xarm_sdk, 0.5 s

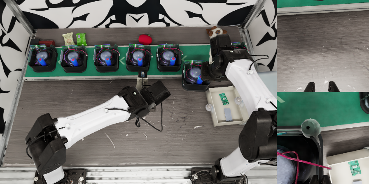R 383 -300 130, 29 -8 -95, -12 -99 5, 3. L 285 -20 127, 48 -2 -88, -6 -100 -1, 16. Camera -17 -20 881, 41 2 -91, -1 -100 -2
right.set_servo_cartesian([383.5, -299.9, 130.5, 177.1, -17.2, -6.2])
right.set_gripper_position(29)
left.set_servo_cartesian([285.4, -20.2, 127.5, -179.3, -28.8, -3.7])
left.set_gripper_position(164)

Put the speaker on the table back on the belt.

right.set_servo_cartesian([454.9, -335.2, 139.5, 179.6, -20.7, -2.7])
right.set_gripper_position(0)
left.set_servo_cartesian([285.2, -20.0, 127.4, -179.2, -28.8, -3.8])
left.set_gripper_position(173)
